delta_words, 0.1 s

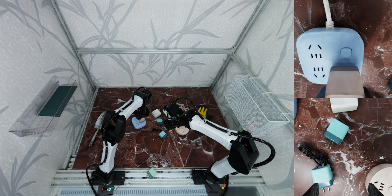R 157 750 380, -17 92 35, 89 -1 46, 61. L -33 784 441, -1 100 -2, 89 1 46, 40. Camera 864, 1 78 63, 100 -1 0

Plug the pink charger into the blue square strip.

R right 0 tipaway 0 open 1 L left 1 down 21 near 8 tipnear 2 tipleft 2 close 12
